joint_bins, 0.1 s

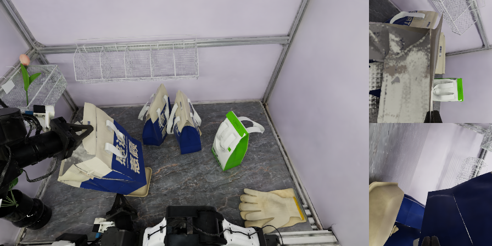R joints 88 131 68 49 68 -96, 175 181 98, 94 32 -9, -3 33 94, 0. L joints -7 58 87 -57 24 -55, 257 200 404, 74 -51 -44, 12 -54 83, 1. Camera -88 -67 824, 64 -1 -77, -4 -100 -2

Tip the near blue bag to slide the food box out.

129 128 129 125 129 131 0 138 140 138 120 134 143 0
